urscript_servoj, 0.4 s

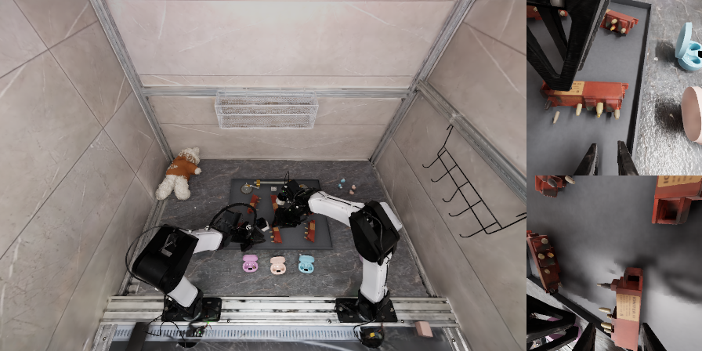R joints 36 113 77 -39 -25 28, 306 -7 61, -4 49 -87, 17 -86 -49, 38. L joints -25 91 31 8 40 35, 249 64 52, 14 -79 -60, -97 -22 6, 16. Camera -121 62 902, 64 0 -77, 0 -100 1
servoj([0.6225, 1.9750, 1.3485, -0.6723, -0.4385, 0.4859]) # right
rq_move(152) # right
servoj([-0.4436, 1.5963, 0.5489, 0.1446, 0.6994, 0.6190]) # left
rq_move(210) # left

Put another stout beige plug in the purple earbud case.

servoj([0.6225, 1.9753, 1.3485, -0.6743, -0.4395, 0.4857]) # right
servoj([-0.4445, 1.6040, 0.5563, 0.1995, 0.7064, 0.6278]) # left
